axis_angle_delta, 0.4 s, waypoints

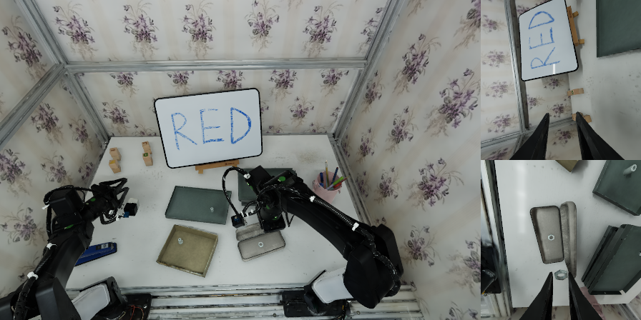R 204 -158 133, 9 7 -99, 97 20 10, 18. L 326 307 191, 87 -41 -27, -26 10 -96, 34. Camera -146 -66 863, 65 -2 -76, -2 -100 0

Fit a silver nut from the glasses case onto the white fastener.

right position: 3.0 4.4 0.5; rotation: 0.24 0.07 -0.97 16.3; gripper: 0.5
left rotation: 0.19 0.87 0.46 0.1; gripper: 3.4
